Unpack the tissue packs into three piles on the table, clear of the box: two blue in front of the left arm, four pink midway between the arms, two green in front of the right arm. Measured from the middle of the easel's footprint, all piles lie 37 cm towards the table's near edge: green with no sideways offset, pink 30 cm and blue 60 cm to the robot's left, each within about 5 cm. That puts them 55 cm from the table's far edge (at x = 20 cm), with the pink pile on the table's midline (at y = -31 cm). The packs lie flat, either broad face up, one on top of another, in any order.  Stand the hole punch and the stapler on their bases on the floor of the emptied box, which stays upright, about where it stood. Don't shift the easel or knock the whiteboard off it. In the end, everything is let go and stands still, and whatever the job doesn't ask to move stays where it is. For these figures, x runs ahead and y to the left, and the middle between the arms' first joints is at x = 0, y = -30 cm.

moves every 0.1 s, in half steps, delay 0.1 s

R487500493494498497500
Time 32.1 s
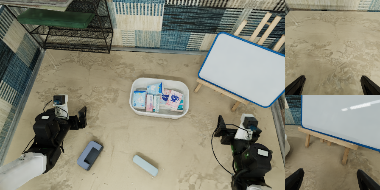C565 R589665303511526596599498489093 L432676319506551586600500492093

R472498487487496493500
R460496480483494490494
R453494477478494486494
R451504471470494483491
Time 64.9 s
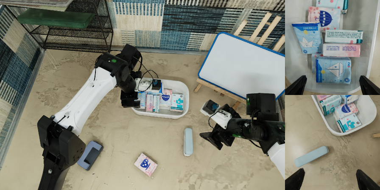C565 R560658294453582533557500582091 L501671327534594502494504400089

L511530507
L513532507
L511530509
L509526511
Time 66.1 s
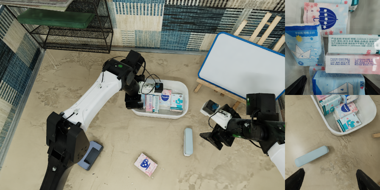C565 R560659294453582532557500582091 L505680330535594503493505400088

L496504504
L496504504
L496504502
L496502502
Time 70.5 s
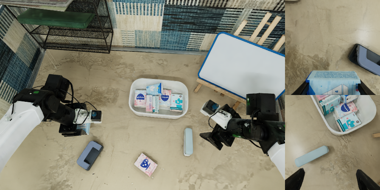C565 R560659294454582532557500582091 L449670295533594500497501400063

L453498451513508491490
L455502450513508493490
L462508448513508493490
L468514447511508493490
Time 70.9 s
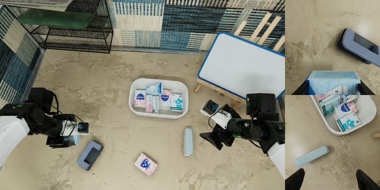C565 R560659294454582532557500582091 L439673286533594501497502400063

L472520447511508493490
L474522448511508493490
L486510467513508493490
L488508477513506493490
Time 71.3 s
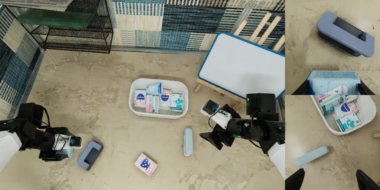C565 R560659294454582532557500582091 L434679276534594500497501400063

L490508483514506495490
L488512477512504495490
L492506481510506495490
L497506492512506495490
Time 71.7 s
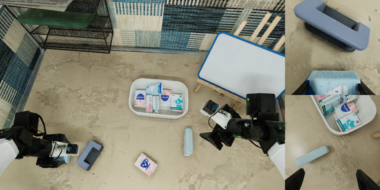C565 R560659294454582532557500582091 L431683272535594501496502400063

L502506500512504495490
L506508501510504495490
L506506503508502495490
L506506503508502495490
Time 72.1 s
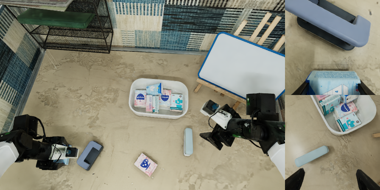C565 R560659294454582532557500582091 L430685272534594503495505400063

L508510501505502493490
L508514497503502494490
L508508499503502494490
L508502499503502494490
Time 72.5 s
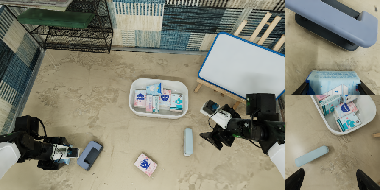C565 R560659294454582532557500582091 L430688272534594503494505400063

L508496499503502494490
L508496499503502494490
L508496497503502494490
L508496497503502494490
